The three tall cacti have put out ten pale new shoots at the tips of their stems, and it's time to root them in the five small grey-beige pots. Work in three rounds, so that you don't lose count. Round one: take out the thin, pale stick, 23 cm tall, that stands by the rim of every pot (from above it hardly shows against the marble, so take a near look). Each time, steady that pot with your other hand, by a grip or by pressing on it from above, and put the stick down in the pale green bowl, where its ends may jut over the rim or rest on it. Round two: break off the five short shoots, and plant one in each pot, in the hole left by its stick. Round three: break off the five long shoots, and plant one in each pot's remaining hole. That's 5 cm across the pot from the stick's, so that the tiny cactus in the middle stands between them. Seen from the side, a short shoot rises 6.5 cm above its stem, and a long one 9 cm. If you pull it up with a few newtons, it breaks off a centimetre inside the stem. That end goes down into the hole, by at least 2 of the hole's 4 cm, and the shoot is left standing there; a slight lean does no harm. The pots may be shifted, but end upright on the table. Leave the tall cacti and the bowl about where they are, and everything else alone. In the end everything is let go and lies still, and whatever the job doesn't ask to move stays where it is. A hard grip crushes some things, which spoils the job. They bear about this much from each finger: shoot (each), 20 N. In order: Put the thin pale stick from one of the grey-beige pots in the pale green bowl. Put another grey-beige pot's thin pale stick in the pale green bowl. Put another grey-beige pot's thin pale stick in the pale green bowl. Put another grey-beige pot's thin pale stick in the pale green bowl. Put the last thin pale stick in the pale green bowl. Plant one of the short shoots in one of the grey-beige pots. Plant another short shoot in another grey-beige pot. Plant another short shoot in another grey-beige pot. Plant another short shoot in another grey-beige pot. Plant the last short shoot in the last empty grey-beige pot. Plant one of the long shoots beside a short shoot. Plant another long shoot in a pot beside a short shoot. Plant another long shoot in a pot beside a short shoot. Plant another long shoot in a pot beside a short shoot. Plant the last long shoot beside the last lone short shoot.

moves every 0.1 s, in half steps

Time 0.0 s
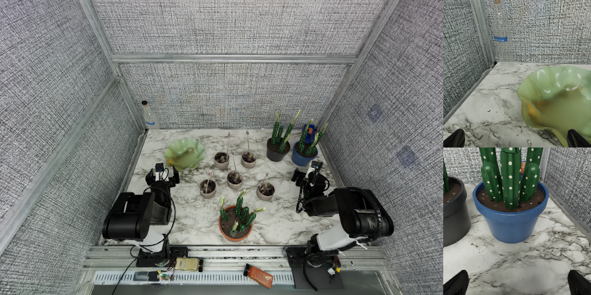C550 R610697376530534589595497469095 L430686373475512596597510524094

R453520483480478498500 L508516501487500502500
R406542465460458493500 L516532501471502505500
R370528454459440491500 L546512508463508509500
R358516446461432490500 L567486515463514511500
R366510440466432489500 L589458523464520514500
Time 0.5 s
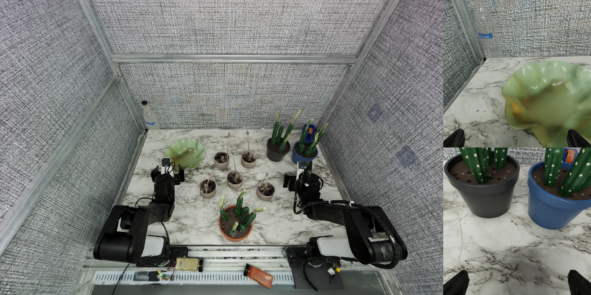C550 R594698372510545589599491493095 L437684375480521596598513517094

R370508439466432489500 L600452524463522517500
R382504441466432489460 L608458524458524518500
R394498445465430491460 L608460524458526518500
R417496446463432490460 L606460515460526519460
R431498446463434490469 L608462510462528519460
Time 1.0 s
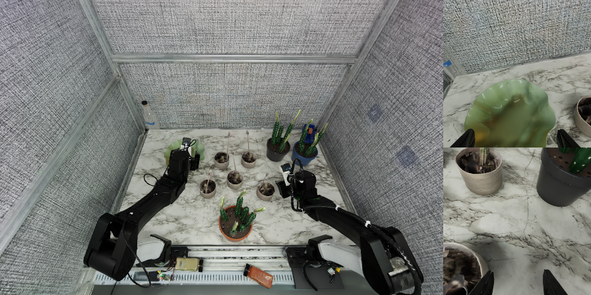C550 R574697363479561577593488535047 L462666383498532595598520495076

R446494453467440491478 L613472495462528519465
R458488461473448493493 L614476484464530520485
R471486478482464496500 L617480469464532520492
R483486493490478497500 L620482459465532518500
R489492496496488499500 L625490446465534518500
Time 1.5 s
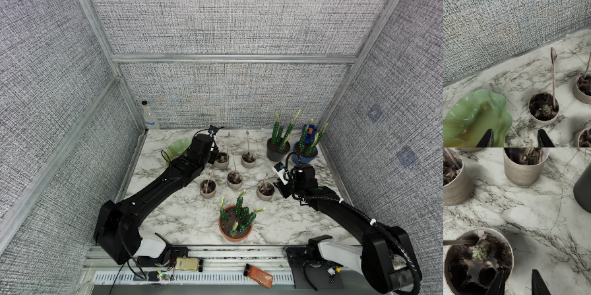C550 R567694359464572559580491559025 L491653382518549585591525467041

R492490499498492499500 L627496434465536518500
R494488500499494502500 L622508422463536517500
R493488502501494503500 L618512416460538519500
R492486504501496503500 L610522405458538520500
R492486504 L606528400458538520500
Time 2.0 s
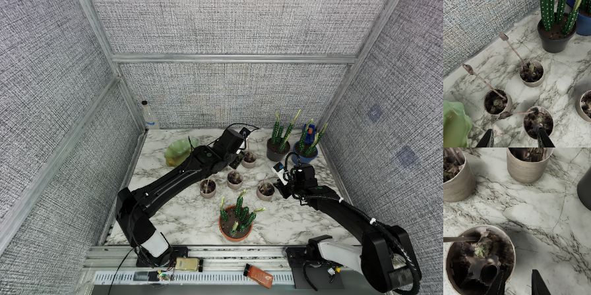C550 R567695359464573558579491561025 L518650368534566568576524439041

R494488504 L599538389455538521500
R495492503 L594544383455538523500
L588542390460536521500
L581538398464532520500
L558522431477522512500
